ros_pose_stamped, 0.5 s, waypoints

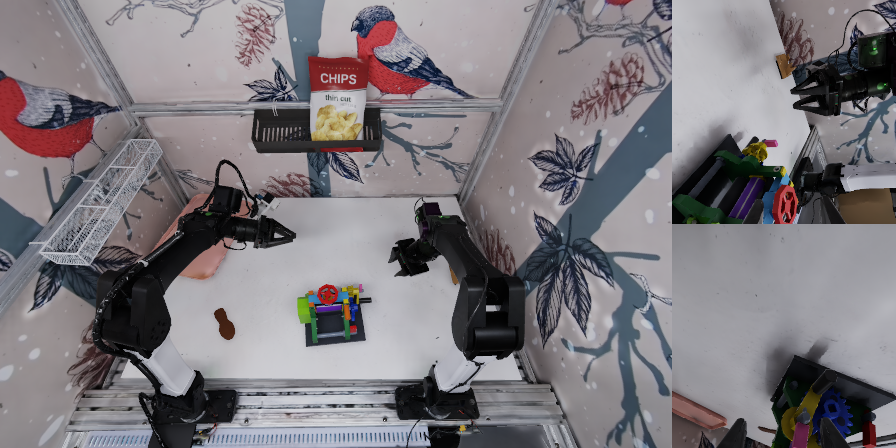R 329 -231 135, 13 43 -90, -90 -32 -28, 36. L 363 70 244, 6 -93 -37, -33 -37 87, 31. Camera -127 -58 881, 64 0 -77, -1 -100 -1
right_pose: {position: {x: 0.3292, y: -0.2307, z: 0.1354}, orientation: {x: -0.810, y: 0.540, z: 0.066, w: 0.219}}
right_gripper: {position: 0.0365}
left_pose: {position: {x: 0.3629, y: 0.0702, z: 0.2445}, orientation: {x: 0.818, y: -0.122, z: 0.117, w: 0.549}}
left_gripper: {position: 0.0306}

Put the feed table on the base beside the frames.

right_pose: {position: {x: 0.3586, y: -0.3742, z: 0.1247}, orientation: {x: -0.953, y: 0.261, z: -0.096, w: 0.120}}
right_gripper: {position: 0.0499}
left_pose: {position: {x: 0.3630, y: 0.0703, z: 0.2442}, orientation: {x: 0.818, y: -0.122, z: 0.118, w: 0.549}}
left_gripper: {position: 0.0304}
